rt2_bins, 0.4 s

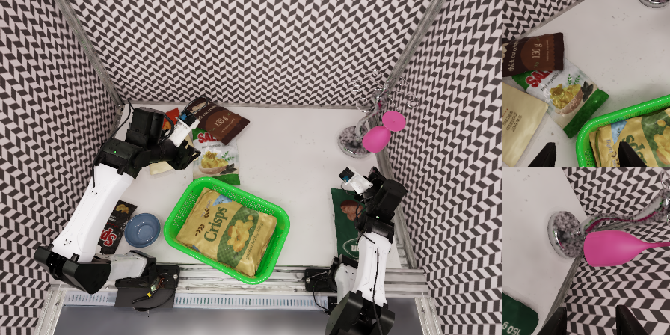R 296 -403 199, 91 -19 -38, 28 -42 86, 36. L 305 154 313, 53 -45 -72, -65 -76 0, 49. Camera -140 -19 1000, 49 0 -87, 2 -100 1

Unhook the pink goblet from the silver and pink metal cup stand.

0 152 82 137 92 85 149 138 128 128 128 128 128 128 114
